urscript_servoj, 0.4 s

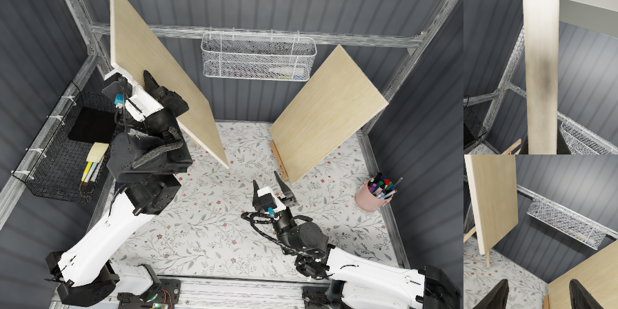R joints 64 63 35 45 43 -38, 247 -50 342, 92 35 19, 25 -87 42, 57. L joints -48 79 106 17 -68 15, 297 217 632, 87 43 25, 30 -85 43, 9. Camera -91 33 953, 57 2 -82, 5 -100 1
servoj([1.1237, 1.0955, 0.6176, 0.7830, 0.7515, -0.6615]) # right
rq_move(95) # right
servoj([-0.8337, 1.3863, 1.8559, 0.3025, -1.1924, 0.2677]) # left
rq_move(230) # left

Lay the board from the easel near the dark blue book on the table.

servoj([1.1227, 1.1710, 0.6714, 0.7850, 0.7490, -0.6948]) # right
rq_move(97) # right
servoj([-0.8105, 1.4766, 1.7846, 0.2836, -1.0586, 0.0380]) # left
rq_move(255) # left
